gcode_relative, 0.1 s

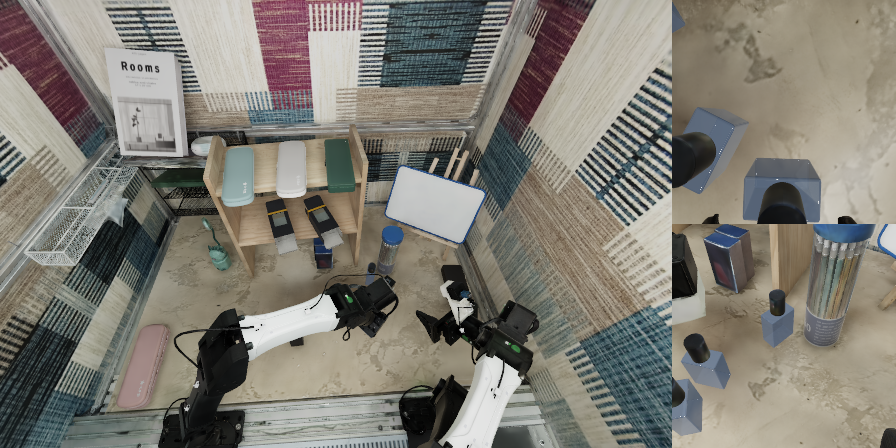R 209 -297 209, 77 48 -41, 53 -85 0, 92. L 228 -147 115, 30 -33 -90, -73 -69 1, 50. Camera -83 -31 900, 64 -4 -77, -6 -100 0

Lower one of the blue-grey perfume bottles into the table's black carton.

T1 G91 G1 X0.0 Y0.0 Z0.0 A0.0 B0.0 C0.0 S92.3
T2 G91 G1 X-0.2 Y0.0 Z-0.3 A0.0 B0.0 C0.0 S50.4
